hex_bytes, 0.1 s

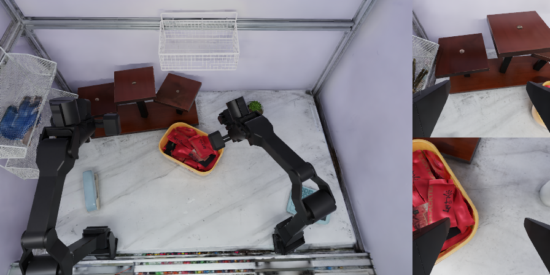R 97 825 474, -24 87 43, 88 1 47, 85. L -335 677 444, -4 62 79, 100 2 4, 86. Camera 967, 2 87 49, 100 -2 0

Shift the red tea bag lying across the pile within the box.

8416CF88F83D6E17C902C800800800800800800000
